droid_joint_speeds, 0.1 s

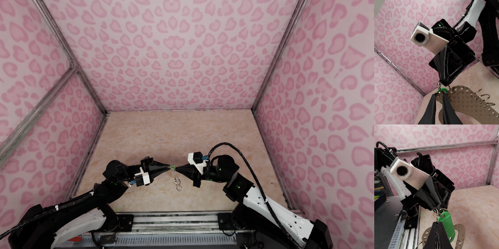R joints 44 45 31 13 -38 5, 140 -29 292, 14 99 -2, 99 -14 -9, 1. L joints -40 58 21 52 47 32, 150 21 289, 5 -98 18, -73 -16 -66, 9. Camera -118 -65 885, 64 0 -77, -1 -100 -1

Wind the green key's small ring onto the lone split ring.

[0.00, 0.00, 0.00, 0.00, 0.00, 0.00, 1.00, 0.01, 0.00, 0.01, -0.01, 0.01, 0.00, 0.89]
